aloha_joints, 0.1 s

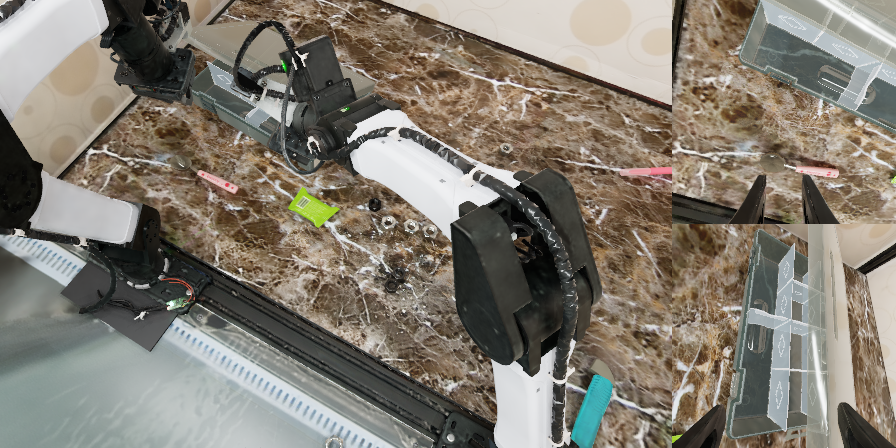R joints 61 120 95 -16 4 -40, 298 193 136, 42 62 -66, 86 -5 51, 78. L joints 18 70 59 -64 1 -1, 236 373 140, 23 6 -97, 30 -95 1, 24. Camera -93 -93 696, 40 22 -89, 48 -88 0
[0.319, 1.218, 1.035, -1.126, 0.019, -0.012, 0.26, 1.071, 2.099, 1.661, -0.286, 0.064, -0.699, 0.86]

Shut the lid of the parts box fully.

[0.320, 1.207, 1.035, -1.120, 0.013, 0.005, 0.26, 1.097, 2.185, 1.635, -0.347, 0.100, -0.720, 0.86]
